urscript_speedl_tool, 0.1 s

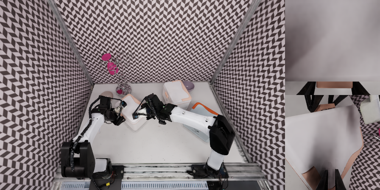R -32 707 441, -59 67 46, -24 -68 69, 9. L -172 758 416, 38 85 37, 71 -1 -71, 58. Camera 878, -3 78 63, 100 3 0

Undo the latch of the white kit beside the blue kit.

speedl(in_tool([0.000, 0.000, 0.000, 0.04, 0.01, 0.03]), a=5) # right
rq_move(228) # right
speedl(in_tool([0.000, 0.000, 0.000, 0.00, 0.00, 0.00]), a=5) # left
rq_move(107) # left
